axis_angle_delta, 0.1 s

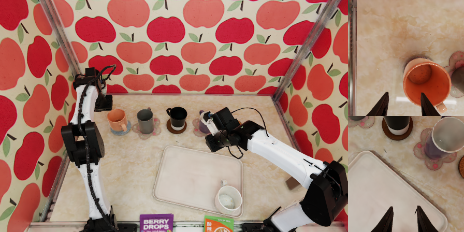R 317 -93 157, 42 22 -88, 47 -88 0, 35. L 503 391 144, 32 2 -95, 8 -100 1, 43. Camera -129 82 879, 63 -2 -78, -1 -100 2

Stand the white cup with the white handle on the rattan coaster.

right position: -7.8 -4.0 0.2; rotation: -0.45 0.87 -0.18 5.2; gripper: 3.5
left position: -8.1 -0.4 1.1; rotation: 0.01 0.78 0.63 4.1; gripper: 7.4
